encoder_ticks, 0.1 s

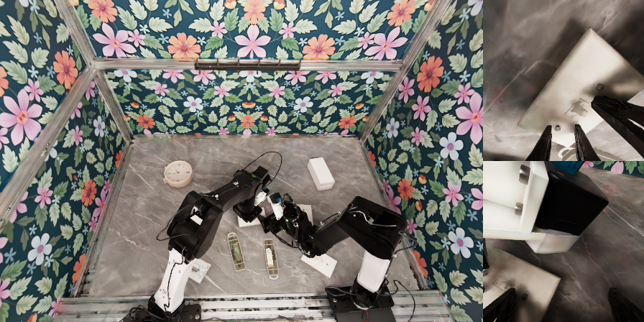R joints 41 107 26 51 11 7, 324 -61 38, 77 42 -49, 48 -88 0, 92. L joints -43 124 94 -60 2 8, 302 33 39, -2 1 -100, -76 -64 1, 23. Camera -108 106 923, 61 -8 -79, -11 -99 2
2518,3262,2349,2624,2176,2125,92,1561,3458,3116,1360,2070,2137,23

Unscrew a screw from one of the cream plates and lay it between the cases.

2520,3271,2342,2620,2180,2122,92,1563,3446,3113,1360,2068,2138,22
